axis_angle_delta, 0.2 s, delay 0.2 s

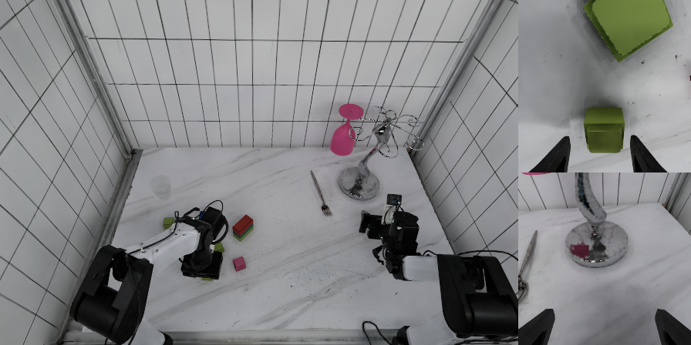R 394 -328 78, 90 -7 -43, -9 -100 -3, 94. L 221 209 28, -3 2 -100, -10 -100 -1, 53. Camera -130 60 897, 65 -1 -76, 0 -100 1

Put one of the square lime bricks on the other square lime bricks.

right position: 0.0 0.0 0.0
left position: 0.6 -0.4 -0.8; rotation: -0.45 -0.88 -0.13 0.8; gripper: 5.3
